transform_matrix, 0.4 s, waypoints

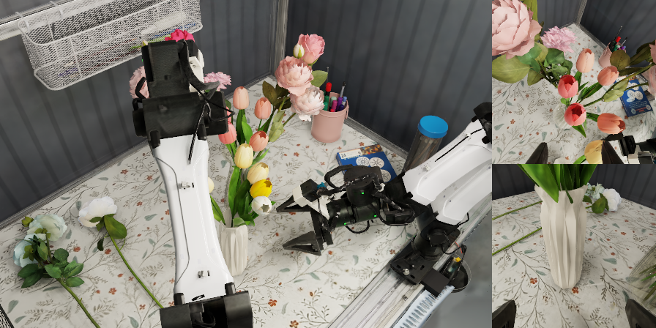R 221 -56 125, 60 74 -30, 78 -63 0, 89. L 357 22 398, 42 -68 -60, -73 -65 23, 43. Camera -115 385 891, 50 -48 -72, -69 -72 0
right matrix: 0.184 0.779 0.599 0.221 0.233 -0.627 0.744 -0.056 0.955 0.003 -0.297 0.125; gripper: 0.089
left matrix: 0.542 -0.726 0.423 0.357 -0.337 -0.649 -0.682 0.022 0.770 0.228 -0.596 0.398; gripper: 0.043

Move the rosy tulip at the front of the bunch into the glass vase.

right matrix: 0.183 0.778 0.601 0.223 0.231 -0.628 0.743 -0.055 0.956 0.003 -0.295 0.127; gripper: 0.090
left matrix: 0.539 -0.725 0.429 0.357 -0.334 -0.651 -0.682 0.022 0.774 0.224 -0.592 0.400; gripper: 0.044
